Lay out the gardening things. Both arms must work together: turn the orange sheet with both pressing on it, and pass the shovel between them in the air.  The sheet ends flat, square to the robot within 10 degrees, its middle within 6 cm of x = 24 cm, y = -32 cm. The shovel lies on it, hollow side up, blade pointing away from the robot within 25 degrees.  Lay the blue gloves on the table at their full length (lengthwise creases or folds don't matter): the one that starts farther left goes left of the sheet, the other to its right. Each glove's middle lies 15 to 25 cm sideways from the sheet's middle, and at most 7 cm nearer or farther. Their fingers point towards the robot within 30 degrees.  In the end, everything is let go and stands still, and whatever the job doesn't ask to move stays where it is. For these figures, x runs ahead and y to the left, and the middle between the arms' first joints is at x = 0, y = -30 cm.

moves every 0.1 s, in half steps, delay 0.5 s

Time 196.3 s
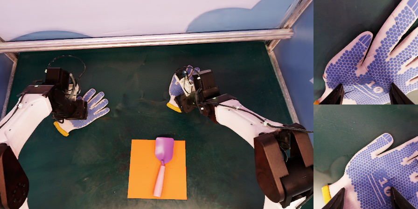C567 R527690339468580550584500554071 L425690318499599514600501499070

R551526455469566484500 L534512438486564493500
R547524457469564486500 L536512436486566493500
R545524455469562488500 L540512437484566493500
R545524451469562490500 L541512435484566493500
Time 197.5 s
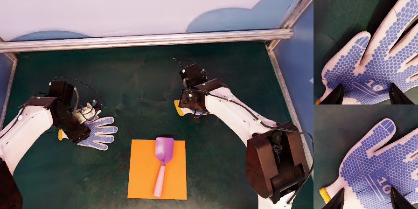C567 R538691330507596528597500474071 L432690302505600504565500424070

R536520436468558504500 L531512432488564499500
R535518434468558506500 L531512432488564499500
R535518430469558508500 L528512438490564501500
R535518424469558510500 L526512438492564501500
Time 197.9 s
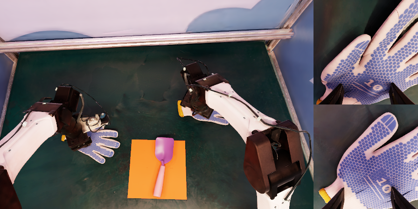C567 R540691325509598515586500450071 L436690296505600501540499409070

R536518416467556510500 L526512438492564501500
R532516414469556512500 L524512439494564502500
R528516414471556512500 L524512443494564502500
R526516412473556514500 L522512443496564502500
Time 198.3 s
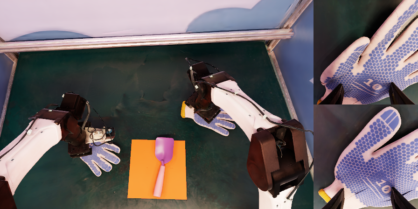C567 R543691321504600505570500429071 L440690289504600498513498401070

R524516415475556514500 L522512445496564502500
R524514415477554514500 L522512443496564502500
R524514415479554515500 L522512445496562502500
R524514413481554515500 L520512445496562502500
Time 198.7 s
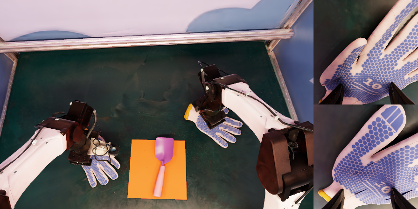C567 R547691314494600497549500413071 L443690282501600497484498401070

R524514413481554515500 L520512447498562502500
R522514413483554515500 L515510453496554502500
R522514413485556513500 L513510459496546502500
R520514409487556513500 L508510472494530500500
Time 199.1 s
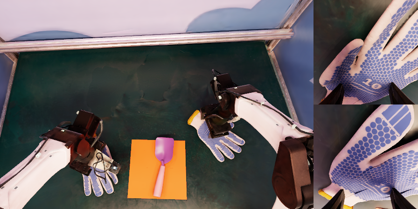C567 R548691305480598494525499403071 L446690276499600499456498410070

R520514409487556513500 L503510478494520500500
R519514425489548509500 L501480482494512500500
R518512443488538505500 L501454482494508500500
R515514459488528499500 L503442484494506500500
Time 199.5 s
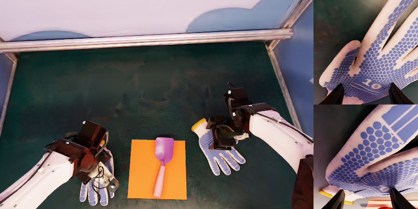C567 R550691295466594498501498400071 L449690270497600501434499425070

R516514469488518495500 L503434492496502500500
R516514473488514493500 L502440494496498498500
R518514473487510491500 L499448488496496500500
R518512473487508491500 L499456488496494500500
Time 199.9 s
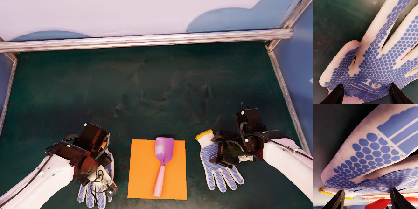C567 R551690284456589507478497402071 L449690268497600501428499431070

R518514473487506491500 L501460490496494498500
R518514473489506491500 L500466494498494498500
R516512473489506491500 L502468496498494498500
R516512475489504491500 L502470498498494498500
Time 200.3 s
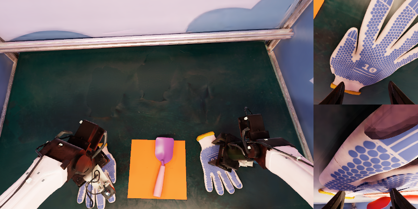C567 R551690283454588510471496404071 L449681268497600501428498431070

R514512477489504491500 L502470500500494498500
R513512479489502491500 L502470500500494496500
R513512479491502491500 L502476500
R513512479491502491500 L502480502
